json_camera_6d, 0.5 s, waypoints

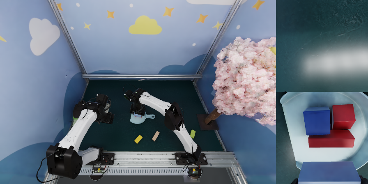R -3 175 877, -1 65 76, 98 15 -12, 59. L -219 195 777, 2 48 88, 99 12 -9, 77. Camera 869, 1 -64 -77
{"right": {"position": [-0.003, 0.175, 0.877], "rotation": [0.194, -0.748, 0.635, 0.981, 0.154, -0.119], "gripper": 0.059}, "left": {"position": [-0.219, 0.195, 0.777], "rotation": [0.148, -0.871, 0.469, 0.989, 0.120, -0.088], "gripper": 0.077}}

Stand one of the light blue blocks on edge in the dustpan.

{"right": {"position": [-0.001, 0.186, 0.887], "rotation": [0.190, -0.778, 0.599, 0.982, 0.148, -0.119], "gripper": 0.049}, "left": {"position": [-0.219, 0.195, 0.777], "rotation": [0.148, -0.871, 0.469, 0.989, 0.120, -0.088], "gripper": 0.078}}
